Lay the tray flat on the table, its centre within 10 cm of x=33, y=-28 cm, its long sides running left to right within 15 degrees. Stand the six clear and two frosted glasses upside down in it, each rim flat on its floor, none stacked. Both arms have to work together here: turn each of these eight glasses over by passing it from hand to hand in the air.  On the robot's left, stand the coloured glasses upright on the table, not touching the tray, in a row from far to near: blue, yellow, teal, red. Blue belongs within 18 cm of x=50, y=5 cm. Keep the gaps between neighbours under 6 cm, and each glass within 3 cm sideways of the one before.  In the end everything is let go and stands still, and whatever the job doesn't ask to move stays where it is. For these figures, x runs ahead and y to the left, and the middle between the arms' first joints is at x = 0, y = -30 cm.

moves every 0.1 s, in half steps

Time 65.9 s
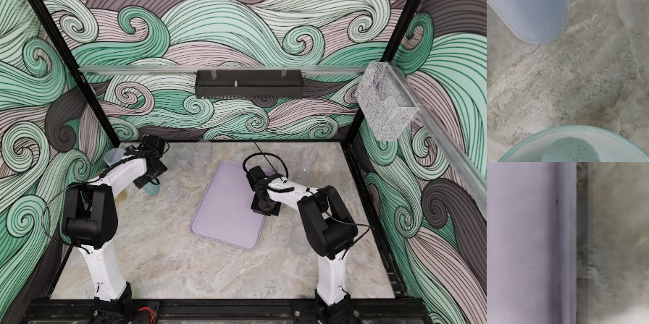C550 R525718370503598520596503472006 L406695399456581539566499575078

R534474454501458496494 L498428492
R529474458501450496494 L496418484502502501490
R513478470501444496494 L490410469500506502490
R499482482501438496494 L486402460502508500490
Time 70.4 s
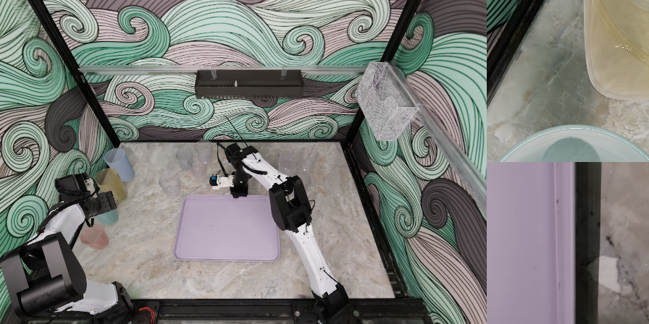C550 R493718389480598496501504600006 L372697366474581553590499544078

R498498515506500500495
R499498513
R501498510
R500498508
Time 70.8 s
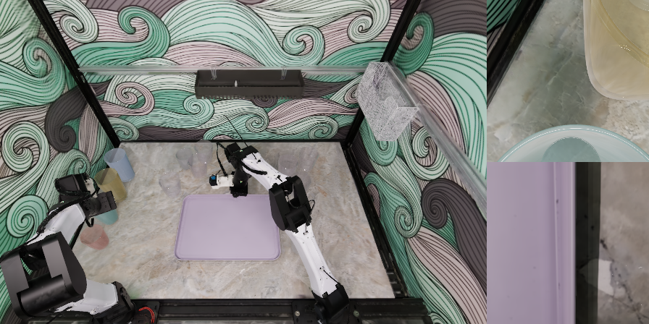C550 R493718390480598498500503600006 L372697366475581553590499544078

R500498508
R500498508
R501498506
hold
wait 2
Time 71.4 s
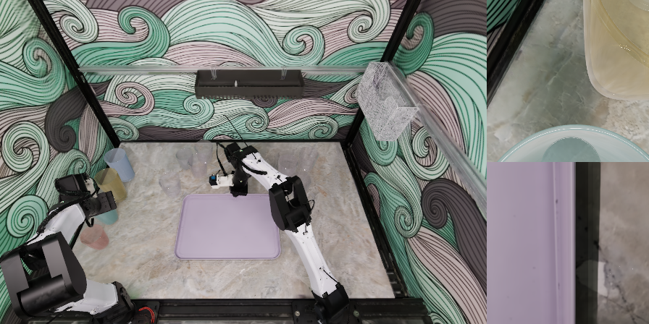C550 R493718390480598498500502600006 L372697366475581553590499544078

R500498500500504500540 L502500500500498500519
R500498500500504500540 L500500500500498500519
R500500485492502502540 L500500500500498500515
R505502462482502501540 L500500498
